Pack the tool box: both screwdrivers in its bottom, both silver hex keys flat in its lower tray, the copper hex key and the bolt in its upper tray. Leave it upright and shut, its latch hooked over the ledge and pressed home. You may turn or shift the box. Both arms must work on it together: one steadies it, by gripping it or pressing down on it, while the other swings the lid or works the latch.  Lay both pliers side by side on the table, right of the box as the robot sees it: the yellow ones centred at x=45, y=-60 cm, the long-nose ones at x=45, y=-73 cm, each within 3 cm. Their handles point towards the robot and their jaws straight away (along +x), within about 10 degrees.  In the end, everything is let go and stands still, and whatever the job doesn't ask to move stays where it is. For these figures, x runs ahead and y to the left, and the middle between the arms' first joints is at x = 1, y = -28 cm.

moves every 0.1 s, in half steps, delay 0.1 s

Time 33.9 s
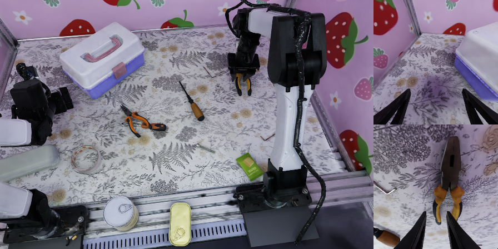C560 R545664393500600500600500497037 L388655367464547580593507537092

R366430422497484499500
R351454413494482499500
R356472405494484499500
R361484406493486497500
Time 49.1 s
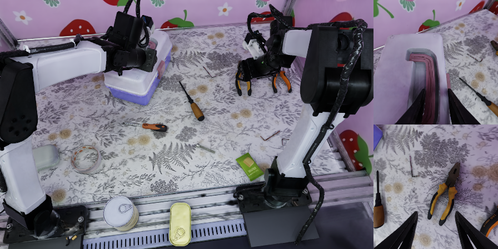C560 R549661391466587535590519539068 L470644396524570567594502465040

R406476513541452526500 L557492492502492499500
R406474513541452526500 L551496491502496503500
R406474513542452528500 L540496491
R405476511543454530500 L531496492
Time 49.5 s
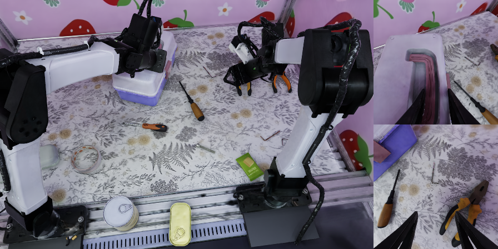C560 R536661391448576539576520561068 L477644396518569570595505470040

R403484508541454531500 L526496493
R402490503538454530500 L526496493
R402498503537454531500 L525496494
R403502501537456531500 L518496495
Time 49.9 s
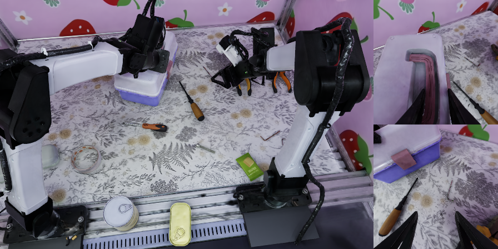C560 R523660392433563539561516578068 L478644395517570570595506471040

R409502499535458532500 L514496496
R418498498534464530500 L511498495
R431494499532468527500 L509496496
R450490499523476521500 L509496496
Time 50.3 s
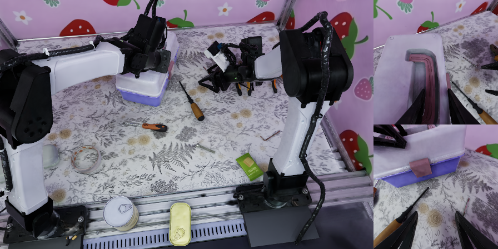C560 R513662392422551536547512587068 L479644395518570569595505471040

R456492498519480519500 L508498497
R462494496515482516500 L506496498
R461502492513482516500
R465506489509482513500
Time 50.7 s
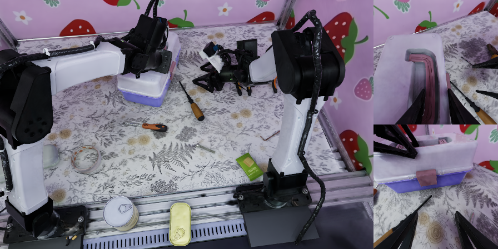C560 R508661393416542534540504592068 L480644395520570568595504469040

R466506488507484515500 L498496501
R469506489507484515500 L497496502
R467504490507484515500 L497496502
R472504490505486511500 L497496502
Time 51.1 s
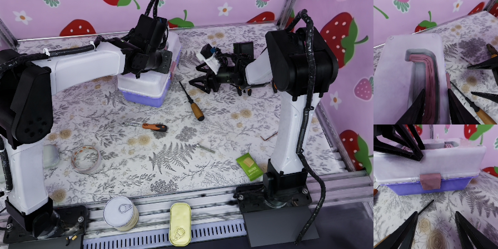C560 R504661393413537532535502593068 L480644395520570568595504469040

R479504490504488509500 L498496501
R485502491503490508500 L498496501
R487504491500492507500 L498496501
R487506491499492506500 L497496502
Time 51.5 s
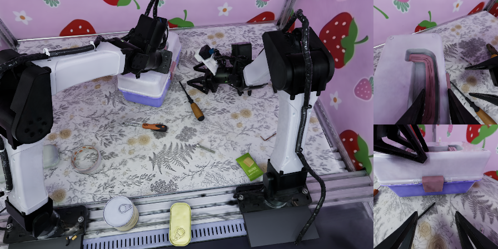C560 R503661392412535531534500594068 L480644395520570568595504469040

R489508490499492506500 L497496502
R490506492498494504500 L498498501
R493500497 L498498501
R496496498
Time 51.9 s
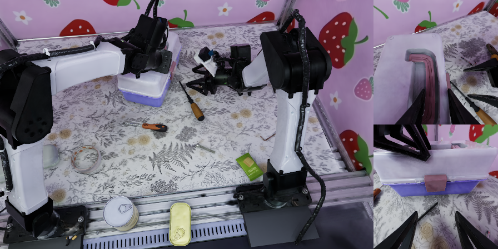C560 R502662391410534528531502595068 L480644395520570568595504469040

R498496501
hold
hold
hold
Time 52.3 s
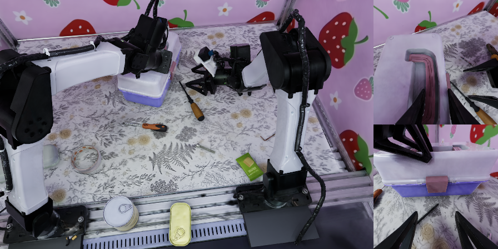C560 R502662391410533528530502595068 L480644395520570568595504469040

hold
R482500509501498502500
R463500517
R449500524503496501500
R445500526503498501500
R455502529
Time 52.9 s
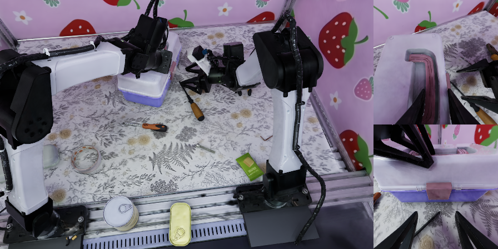C560 R495662392408532524526502596068 L480644395520570568595504469040

R462506529502504499500
R471510526502506499500
R475512523502506499500
R486508519502508496500
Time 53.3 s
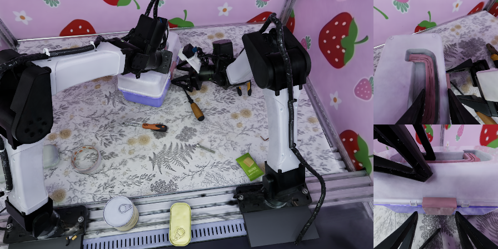C560 R487663395407530522524502597068 L480644395520570569595504468040

R496504517502508496500
R503500515503508498500
R505498516503508498500
R505498516503506498500
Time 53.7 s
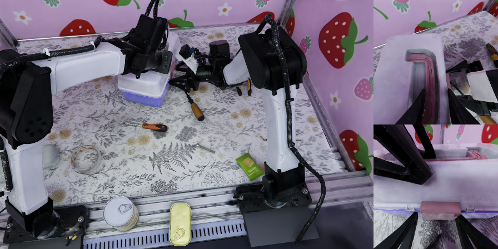C560 R486663395407531522524502597068 L480644395520570569595504468040

R505500516503506498500
R504500514503506498467
R505502508502504499467
R503502505502502499481
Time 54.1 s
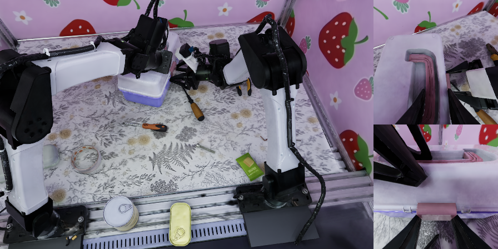C560 R486663396408531524526501597046 L480644395520570569595504468040

R502502503502502499490
R501502502502502499490
R502502503500502500490
R502502503
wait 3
R506500501498502489490
R509498499495502477490
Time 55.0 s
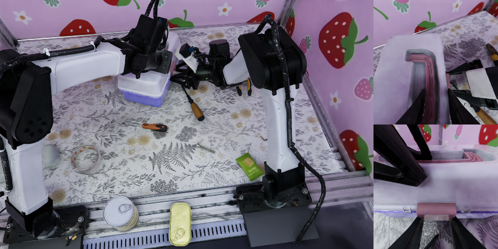C560 R486663396408531524526501597046 L480644395520570569595504468040

R514494496492500469490
R523492495491502463490
R525486494494502475490
R523480492498502489490
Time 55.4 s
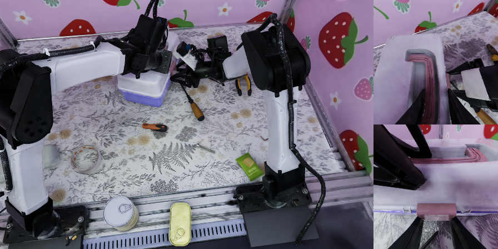C560 R487663396412542523526501597046 L480644395520570569595504469040

R522480493503502508490
R518478495506502520490
R518478495508500528490
R513476499510498534490 L494498502
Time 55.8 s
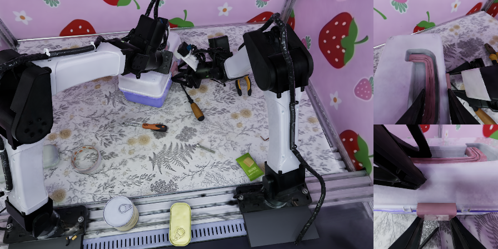C560 R489663395411538525528501596046 L481644394522570568594503467040

R508476502508498528490 L481482507497496488500
R508476502506498520490 L472466508493496474500
R508478502505498511490 L465450508489498457500
R508478502503498508490 L454438510487498447500
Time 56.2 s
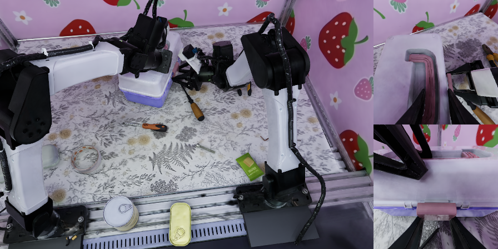C560 R488662395408529526527501596046 L480641394527570567594495467040

R510482501502498506490 L453436511485500443500
R511486502 L453440511484500441500
R511490502 L453442511484500441500
R510494501 L451446513484500441500
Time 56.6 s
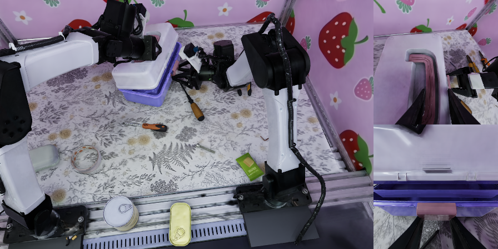C560 R489660395407526525526501597046 L473633397546564562589466470040

R507496500 L448450512484502441500
R504498500 L445454511484502441500
L442458514484502439500
L438462514484502439500
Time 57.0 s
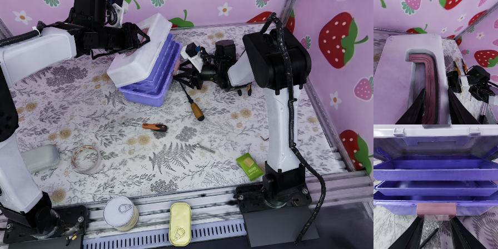C560 R489660395407526525526501597046 L465626399562553557576440473040

L438466514484500441500
L436472515484500441500
L439478516485500443500
R500496504 L439480520486502445500
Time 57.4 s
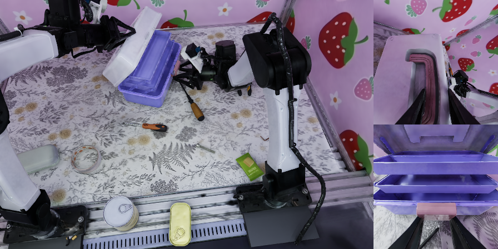C560 R489661395406526524525501597046 L455623400574539554557420479040

R500496504 L443484522488502448500
R500496504 L446486523487502451500
R500496504 L452490521490502454500
R500496504 L458492520490502459500
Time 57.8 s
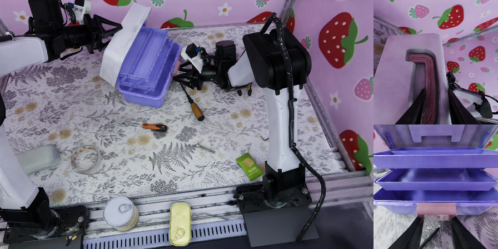C560 R490660395406526524525502597046 L447622403582525552538409485040

R500496504 L469492515495500470500
R499496503 L483492511497500481500
R498498504 L490492506500500488500
R498498504 L493492507499502491500
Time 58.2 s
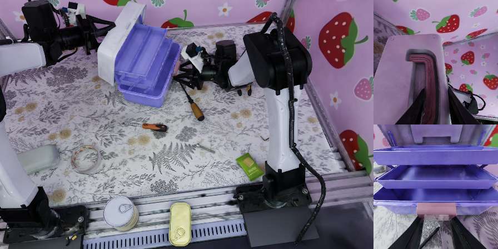C560 R490660395406526524525502597046 L444622404583519552529405487040

R498498504 L493492507499502491500
R498498504 L494492506500502493500
R498498504 L496492505500502493514
R498498504 L498492504501502494513
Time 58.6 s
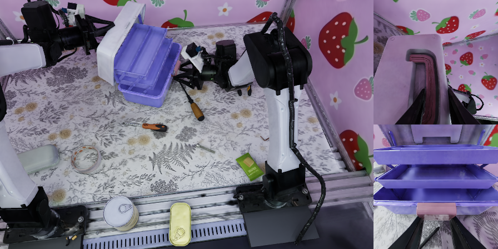C560 R490660395407526524526502597046 L444622404584517552527404489042

L499492503503502498509
R495496496 L498498504506502501500
R496496493 L498498504507500503500
R496496493 L498498504505500504500
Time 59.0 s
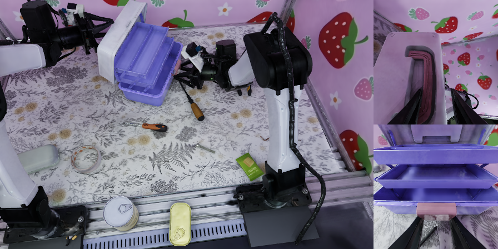C560 R490661396407527527528501596046 L444621404585515551524403490052

R495496496 L498500504505500504500
R497496495
R497498495
R497498495
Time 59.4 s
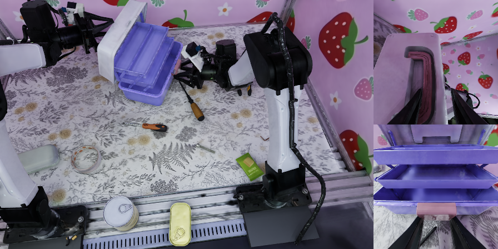C560 R490660396408527527528501596046 L443621405585515551525404487052

R497498495
R497498495
R497498495
R497498495
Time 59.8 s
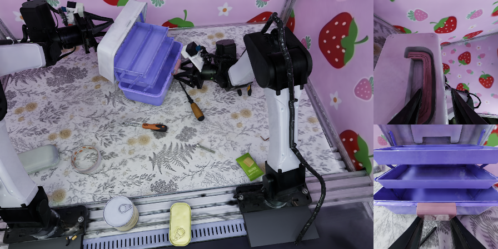C560 R490660396407527527528501596046 L443621405585515551525404487052

R497500495
R497500495
R498500494
R498500494
R498500494
R498500494 L500506500
R498500494 L498512501
R498500494 L498512501
R498500494 L498512501
R497500495 L481506500
R497500495 L465502501
R497500495 L453492494499498503500
R500502496 L453482485498500508500
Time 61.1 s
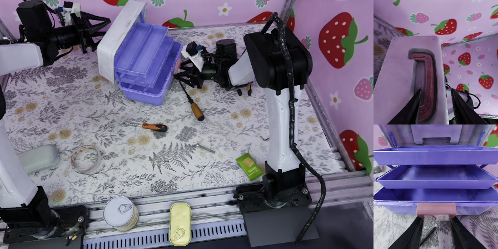C560 R490660396407527527528501596046 L438621405583516553526404488052

R500502496 L463458450497496525500
L471426419498494542500
L478402385501492557467
L480402370501492568467
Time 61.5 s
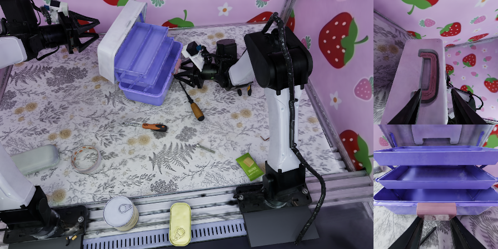C560 R490660396407526526527501596046 L433613398578528556540409490038

L488442353495492577482
L499486336485494581500
L531524335483502585500
L556540343485508588500
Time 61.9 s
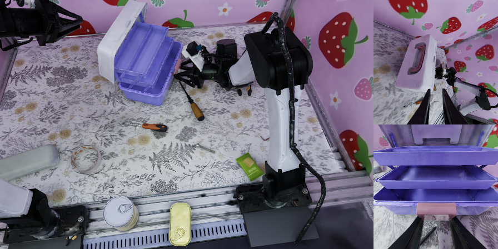C560 R490660396407526526527501596046 L434599377562551560570430488020

L585560381493516585500
L600578414497520580500
L604588443500522578500
L603590460505520575500
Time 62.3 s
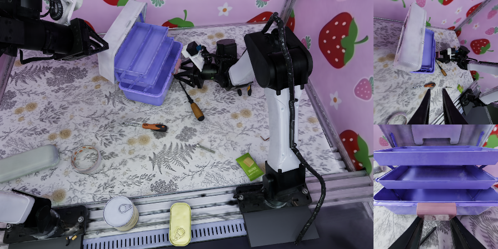C560 R490660396407526526527501596046 L455604359548571551587460473020

L577592505507510567500
L551582546511498555500
L516572585513486542500
L503564600515482531500
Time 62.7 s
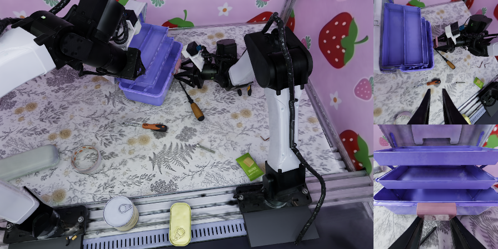C560 R490660396407526526527501596046 L470621361530583547593486465020

L503558605515482524500
L506554606517484520500
L500532578514488515500
L496510545513490509500
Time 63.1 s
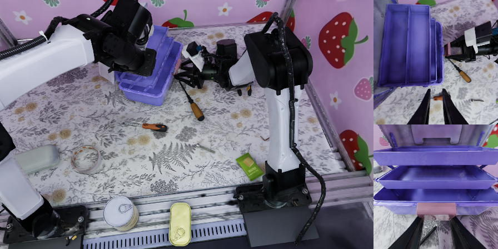C560 R490660396407526526527501596046 L472632375518584551596498471020

L491490520509494503500
L493482512508496502500
L494486509508496502500
L493488507507496503500
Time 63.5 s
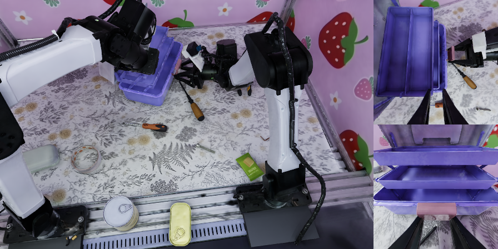C560 R490660396407526526527501596046 L472632377516583553596499472020

L493490504506496501500
L496492500
L497492499
L499494498
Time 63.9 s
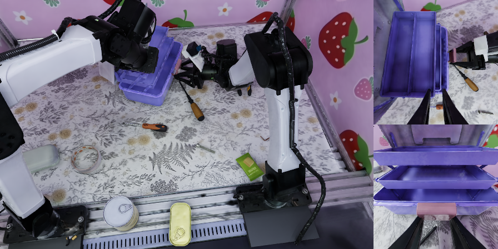C560 R490660396407526526527501596046 L471632378515582555596501473020

L500494496
L500494496
L501496497
hold
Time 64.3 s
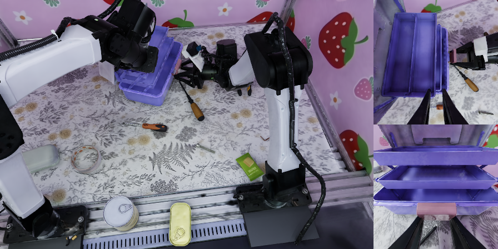C560 R490660396407526526527501596046 L471631378515582556596501473020

hold
L501504497
L501504497
L499504498
L499504498
L499504498
L499520510
L498536523496502500500
L498548527
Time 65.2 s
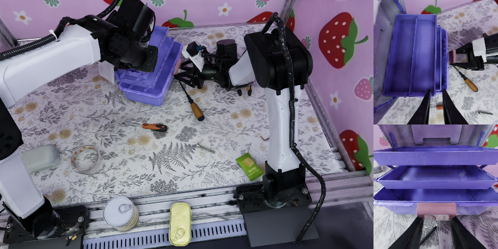C560 R490660396407526526527501596046 L471631378515581556596500474020

L500560529
L503570519495504503500
L506572510495504503500
L507558507495504503500
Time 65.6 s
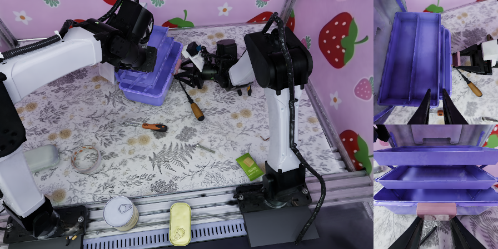C560 R490660396407526526527501596046 L470636381515581556597500475020

L507540507
L507530507
L506528506497504502500
L505530504495504503489
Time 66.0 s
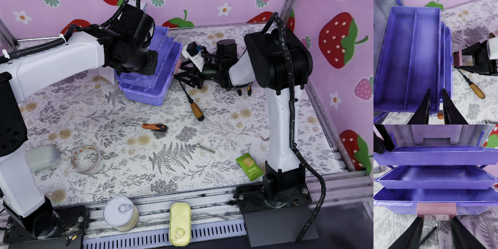C560 R490660396407526526527501596046 L470637382515581557597500475020

L504532502495504503489
L503530501495504503494
L500520500
L500508500
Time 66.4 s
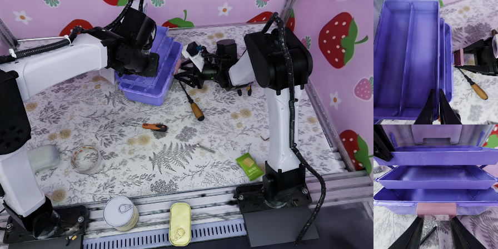C560 R490660396407526526527501596046 L471641382515582555596500473009

hold
L478488507
L456476509
L437472512
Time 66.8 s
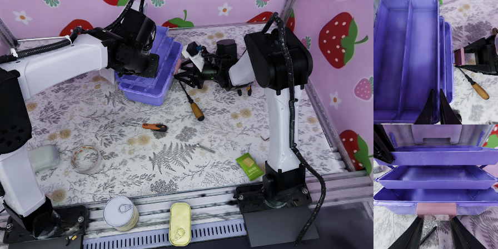C560 R490660396407526526527501596046 L470641382517583554596499471009

L419466514
L402470518502494506500
L397478517503494508500
L403494512500496507500
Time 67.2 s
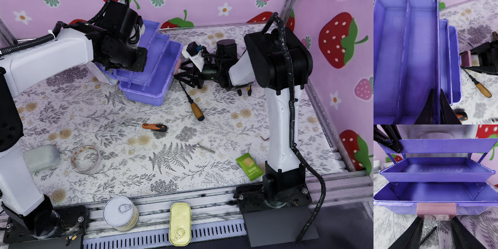C560 R490660396407526526527501596046 L458638387517582555596498473009

L417506504
L435516499
L447516499500506500500
R500502504 L474504500502510496500
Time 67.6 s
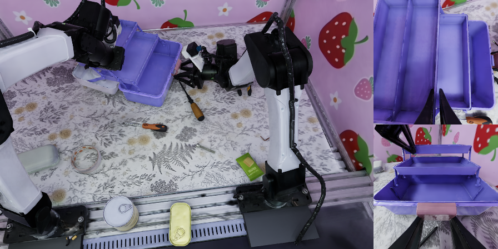C560 R490660395406525524525501597046 L442644389510584553597503478009

R502502506 L488494503506510494500
R502502506 L496490505507508493500
R502502506 L489498502507506496500
R502502506 L490494499505504497500
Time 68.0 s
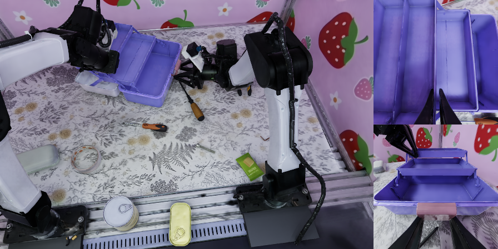C560 R490660395406526524525501597046 L440646390514583554597501474009

R502502506 L493494497
R502502506 L496494493
R502502506 L496494493
R502502506 L496494493
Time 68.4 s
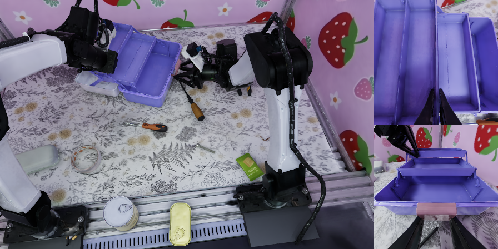C560 R490660395406526524525501597046 L439646391515582555596500473009

R502502506 L495494492
R502502506 L497494492
R503500505 L497494492
R503502505 L498494494
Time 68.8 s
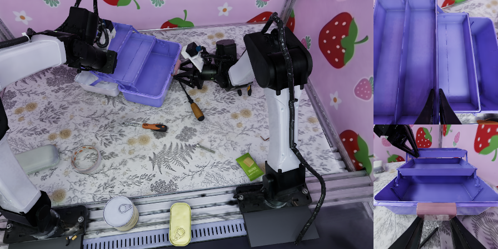C560 R490660395407526525526501597046 L439646390515582555596501473009

R503500505 L498494494
R503500505 L498494494
R502500503 L500496496
R502500503
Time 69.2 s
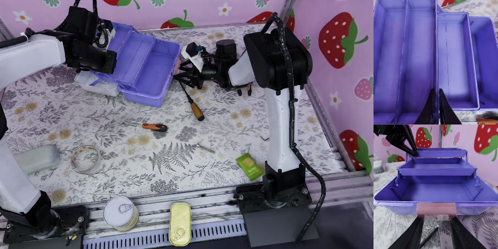C560 R490660395407526525526501597046 L439645389515582554596501473009

R502500503
R502500503
R502500503
hold
R501500502500502500521
R501500502500502500521
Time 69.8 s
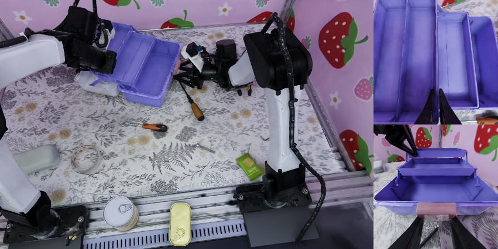C560 R490660396407526526527502596050 L439645389515583554596501473009

R500500500502500499516
R498496494504494500500
R497496492506492501500
R497494492506492501500
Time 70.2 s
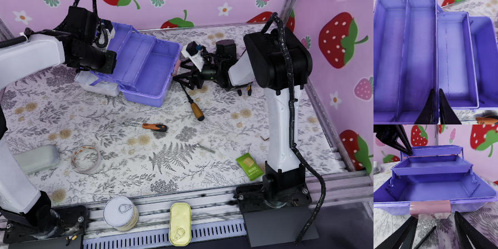C560 R491661397408528528530504595066 L439645389515583554596501473009

R496492493506492501500
R496494493506494501500
R521484489504494502500 L501500502500500500507
R547474484 L501500502500500500507
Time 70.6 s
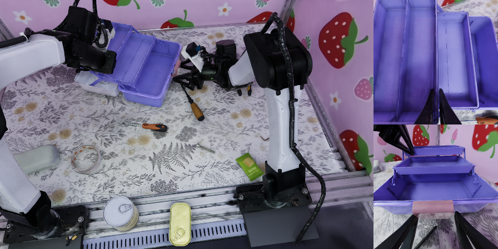C560 R490661396407527526527502596066 L439645389515583554596501473011

R583466463507498486472 L500478496
R607460445514500470472 L496458491500498500500
R619460423521496448484 L501436483500496500540
R625474405523494435500 L507422481501494497540
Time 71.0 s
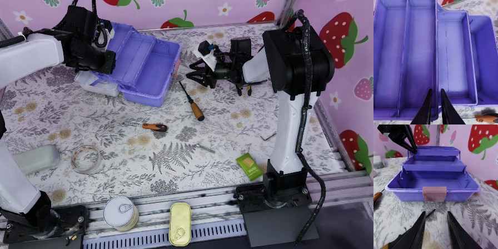C560 R505652391411534530528491595039 L438643387515584553596500473034

R635508392516494421500 L559432474491482489526
R643534379507496415500 L608456461480472484506
R647552374496496412500 L646490449471464481500
R650556370490496411500 L650528444462456482500
